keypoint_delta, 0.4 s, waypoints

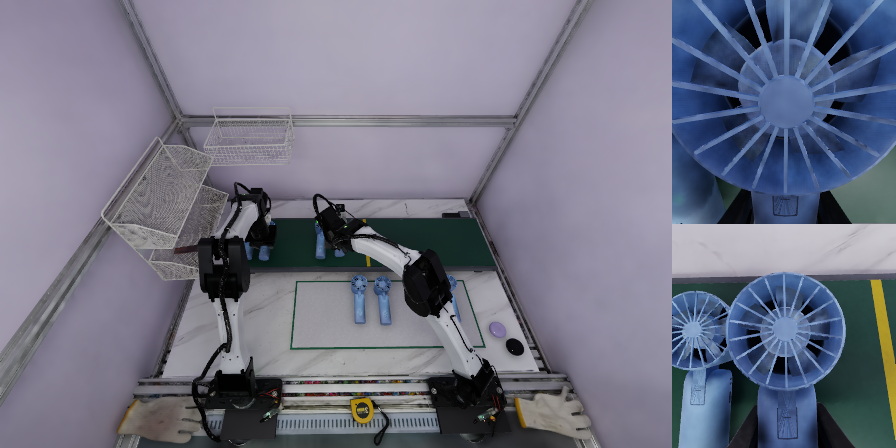R 19 807 590, -1 80 60, 100 0 1, 34. L -247 828 568, 1 100 8, 100 -1 1, 34. Camera 894, 1 78 63, 100 -1 0

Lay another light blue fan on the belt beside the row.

R497527504514501500488500500 L500508505487500509514499509
